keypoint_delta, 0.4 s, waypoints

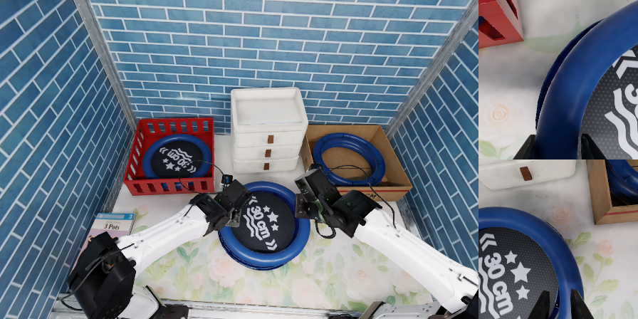R 216 677 364, -2 83 56, 100 5 -5, 17. L -25 754 369, 6 87 48, 99 -1 -11, 36. Camera 885, 2 79 62, 100 -3 0

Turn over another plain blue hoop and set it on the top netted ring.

R502507499516508492507504491 L500500500487498509496496502
